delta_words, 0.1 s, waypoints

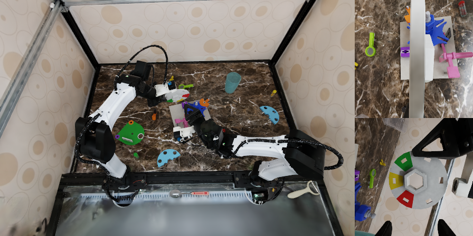R 35 707 414, -46 15 88, -32 -95 0, 55. L -76 732 491, 54 81 22, 18 14 -97, 4. Camera 923, -2 88 47, 100 2 0

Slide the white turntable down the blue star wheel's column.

R right 0 tipaway 0 open 1 L right 8 down 1 near 14 tipnear 6 ccw 1 tipright 1 close 4
